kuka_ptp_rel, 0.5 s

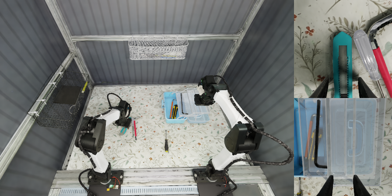R joints 3 97 92 -63 2 5, 390 -288 190, 36 0 -93, -3 -100 -1, 29. L joints -14 102 60 -38 2 5, 332 217 17, 17 -8 -98, -34 -94 1, 45. Camera -122 54 884, 63 0 -77, -2 -100 -2

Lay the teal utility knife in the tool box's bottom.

R: GRIP(29.9)
L: PTP_REL {A1 0.25, A2 0.04, A3 0.06, A4 0.05, A5 0.13, A6 -0.07}
L: GRIP(40.6)
